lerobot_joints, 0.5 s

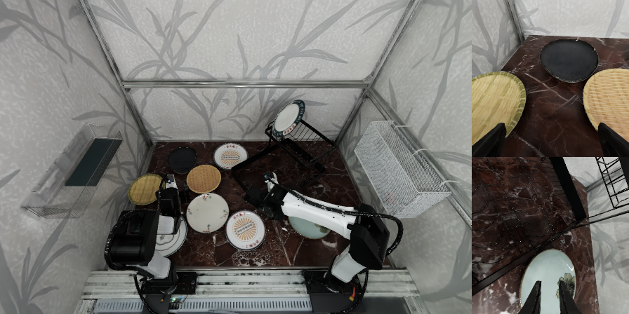R joints 54 96 72 -66 53 38, 284 -147 172, 65 -47 -60, 1 -78 63, 18. L joints 0 90 19 48 -15 -2, 373 345 83, 89 25 -39, 24 -97 -6, 95. Camera -115 58 897, 64 0 -77, -1 -100 0
{"right_j1.pos": 54.0, "right_j2.pos": 95.9, "right_j3.pos": 72.1, "right_j4.pos": -66.2, "right_j5.pos": 53.3, "right_j6.pos": 38.5, "right_grip.pos": 19, "left_j1.pos": -0.1, "left_j2.pos": 90.3, "left_j3.pos": 18.6, "left_j4.pos": 48.4, "left_j5.pos": -14.7, "left_j6.pos": -2.2, "left_grip.pos": 100}

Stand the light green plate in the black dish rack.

{"right_j1.pos": 73.6, "right_j2.pos": 105.6, "right_j3.pos": 50.7, "right_j4.pos": -81.7, "right_j5.pos": 51.7, "right_j6.pos": 54.9, "right_grip.pos": 19, "left_j1.pos": -0.1, "left_j2.pos": 90.3, "left_j3.pos": 18.6, "left_j4.pos": 48.4, "left_j5.pos": -14.7, "left_j6.pos": -2.2, "left_grip.pos": 100}
